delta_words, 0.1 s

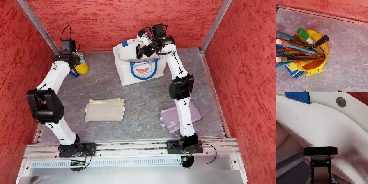R 30 727 681, -54 73 42, 64 3 77, 27. L -380 730 618, -19 73 66, 96 1 27, 34. Camera 934, -1 88 47, 100 1 0

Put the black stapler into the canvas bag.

R left 6 down 62 away 9 tipaway 4 ccw 7 tipright 12 close 27 L left 2 near 1 tipaway 0 close 1
